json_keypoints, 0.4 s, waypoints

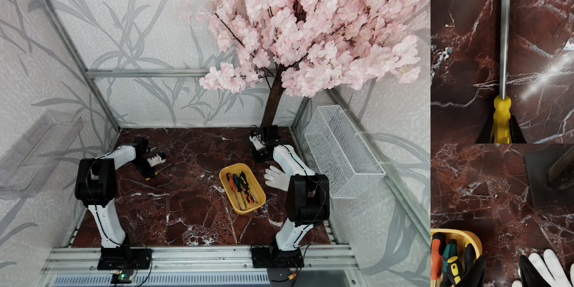R 417 -264 124, 44 18 -88, 37 -93 0, 37. L 383 280 16, 7 -10 -99, -73 -69 2, 17. Camera -125 -58 884, 64 0 -77, -1 -100 0
{"right": {"points": [364.2, -285.4, 230.0, 406.5, -237.4, 124.6, 427.7, -290.1, 124.4]}, "left": {"points": [374.0, 292.3, 134.8, 369.3, 267.4, 16.0, 396.0, 292.7, 15.4]}}

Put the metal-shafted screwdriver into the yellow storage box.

{"right": {"points": [364.2, -285.3, 230.0, 406.7, -237.7, 124.6, 427.5, -289.7, 124.4]}, "left": {"points": [372.7, 289.5, 171.6, 374.0, 270.1, 52.8, 388.5, 283.9, 52.3]}}
